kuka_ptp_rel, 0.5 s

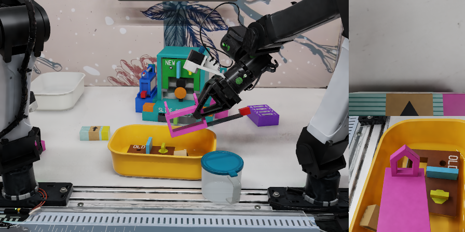R joints 34 74 47 -42 -47 -48, 147 -60 135, -21 75 -63, 97 10 -20, 34. L joints 46 67 21 -29 35 65, 195 373 19, 56 -24 -79, -39 -92 0, 94. Camera -704 -27 467, 93 2 -37, 3 -100 0

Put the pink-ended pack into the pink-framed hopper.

R: PTP_REL {A1 0.00, A2 0.00, A3 0.00, A4 0.00, A5 -0.10, A6 0.00}
R: GRIP(22.6)
L: PTP_REL {A1 0.09, A2 -0.49, A3 0.40, A4 -1.14, A5 0.34, A6 -0.13}
L: GRIP(64.9)
